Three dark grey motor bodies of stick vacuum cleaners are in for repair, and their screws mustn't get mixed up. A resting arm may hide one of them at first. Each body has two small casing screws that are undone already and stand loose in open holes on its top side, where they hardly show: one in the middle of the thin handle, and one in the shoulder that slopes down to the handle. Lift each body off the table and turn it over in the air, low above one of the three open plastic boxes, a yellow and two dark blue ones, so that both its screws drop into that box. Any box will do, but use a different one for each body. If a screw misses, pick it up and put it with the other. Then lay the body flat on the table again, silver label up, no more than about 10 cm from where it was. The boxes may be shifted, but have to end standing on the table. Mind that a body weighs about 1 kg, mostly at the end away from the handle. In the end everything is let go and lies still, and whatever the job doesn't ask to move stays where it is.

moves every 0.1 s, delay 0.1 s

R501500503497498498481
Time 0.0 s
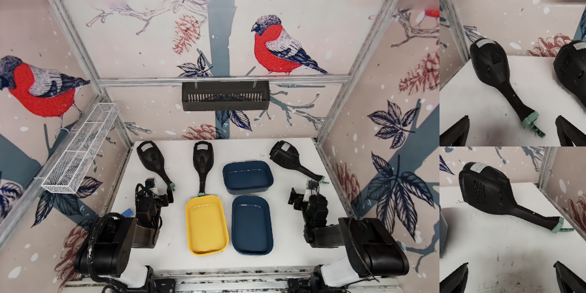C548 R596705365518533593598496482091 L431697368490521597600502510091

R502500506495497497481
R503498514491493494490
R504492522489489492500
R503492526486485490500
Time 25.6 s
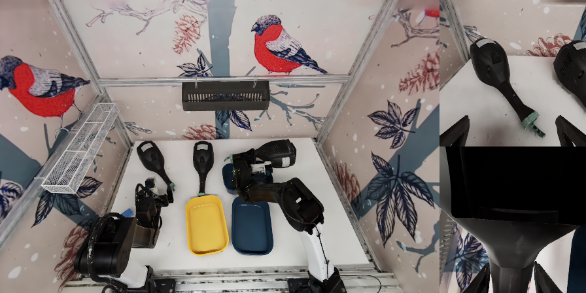C548 R541686405544505590522596484044 L431697368490521597600502510091

R526475495488499478490
R528475495489500478490
R530475495490500479490
R531472496492500480490
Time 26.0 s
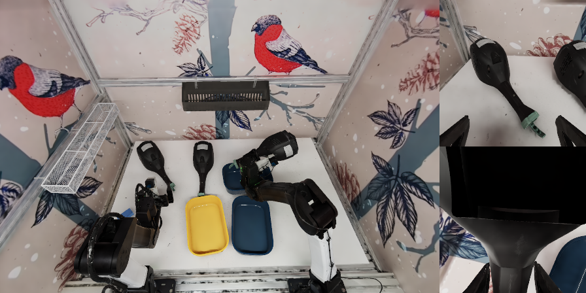C548 R544687405531517594549582469044 L431697368490521597600502510091

R532469496494500481490
R533464498496500482490
R533460500499500482490
R533457502501500483490
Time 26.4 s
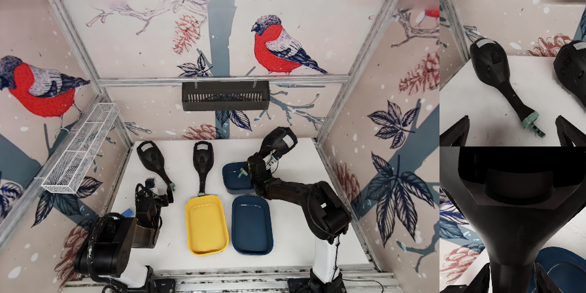C548 R548691404522532592568563462045 L431697368490521597600502510091

R533456504502499484490
R535448507505500486490
R534440511509500487490
R529433515516505493490
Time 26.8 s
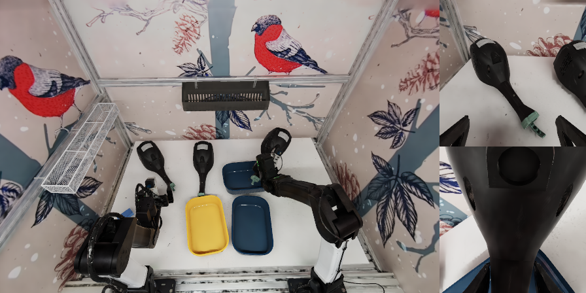C548 R555698400511553584587536466044 L431697368490521597600502510091

R523428519523510498490
R518424523528514502490
R515421526531516504490
R515418527532517506490
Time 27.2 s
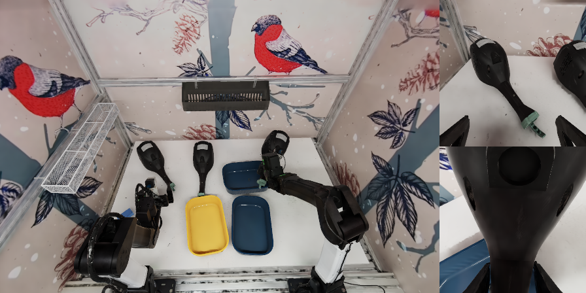C548 R558701397508561579592525471044 L431697368490521597600502510091

R516416528533519507490
R517418528533519507490
R517424528532519506490
R517434527529518504490
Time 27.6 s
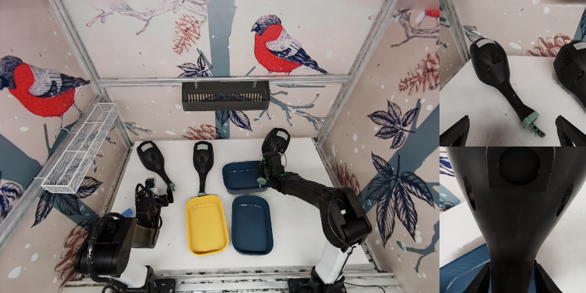C548 R558696398507558581591528471044 L431697368490521597600502510091

R522447525521511498490
R528460520513503492490
R531472516505495487490
R532480513500490484490
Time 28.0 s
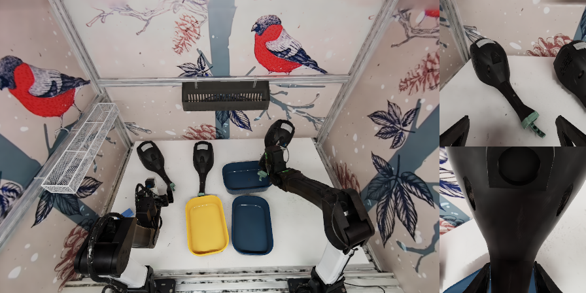C548 R560687401509551585591530472044 L431697368490521597600502510091

R530488511496486484490
R525493509495482484490
R520496509494478485490
R517495509495476486490
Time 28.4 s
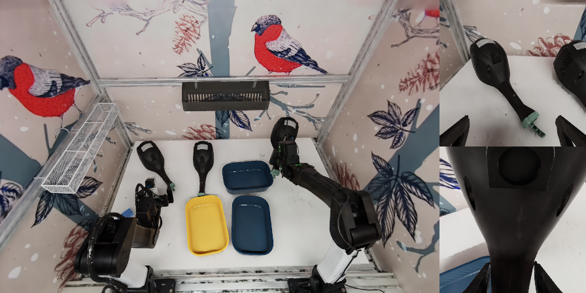C548 R571687402506560580597516481044 L431697368490521597600502510091

R515494512497474488490
R514494515499473490490
R513497517501471492490
R514504518501470494490
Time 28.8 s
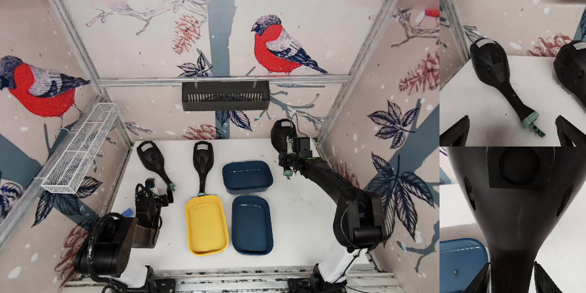C548 R578687400495570571600505502044 L431697368490521597600502510091

R514513519501469496490
R512522519500467498490
R509528516500465501490
R506531512501463504490
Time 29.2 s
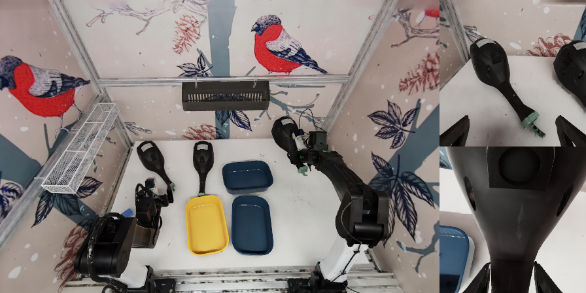C548 R588686402484572567597498525044 L431697368490521597600502510091

R503530510504462508490
R501528509506461511490
R500528509510461514490
R499528507512460517490
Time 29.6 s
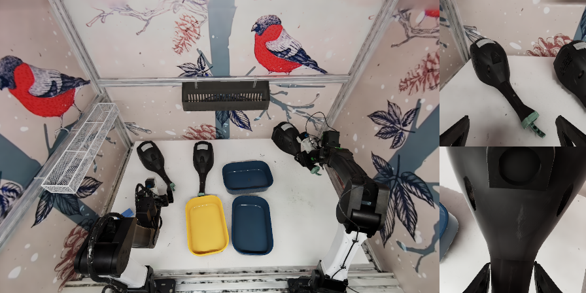C548 R598693405471575560587494549044 L431697368490521597600502510091

R497534504511464519490
R495540500509467521490
R488538495506472523490
R482543491501477523490
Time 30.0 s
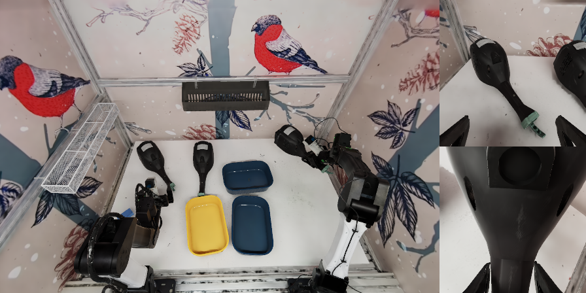C548 R610700409461571559573485566044 L431697368490521597600502510091

R477543489497481523490
R473535488496484525490
R469534487495487526490
R467533485494489527490
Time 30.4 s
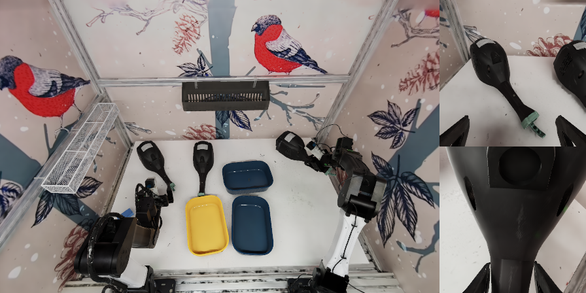C548 R615709411460573556566481573044 L431697368490521597600502510091

R467533484494490527490
R466534484494491527490
R466533485494491526490
R467532485494492526490
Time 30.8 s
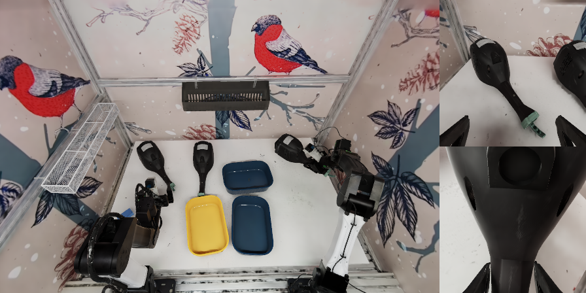C548 R615713410459573554564481574044 L431697368490521597600502510091

R467532484493493526490
R467534484493493526490
R467535483492493526490
R467537482492493526490
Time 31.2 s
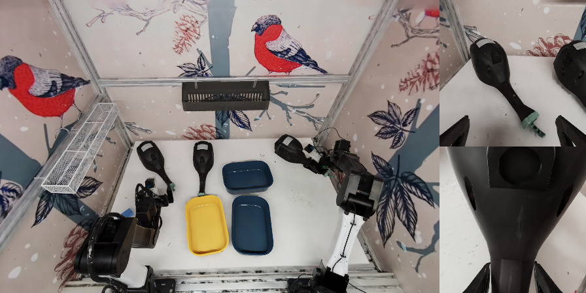C548 R615715411459573554564480574044 L431697368490521597600502510091

R466535481491493526490
R466532481492493526490
R466529482492493526490
R467527482493493525490
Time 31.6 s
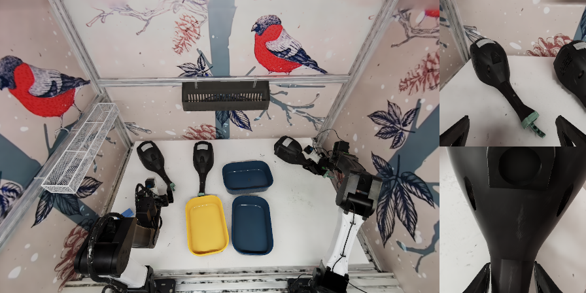C548 R615717411459574554564481575044 L431697368490521597600502510091

R467527482492493526490
R466527482492494526490
R467525482493494525490
R468518483494494524490
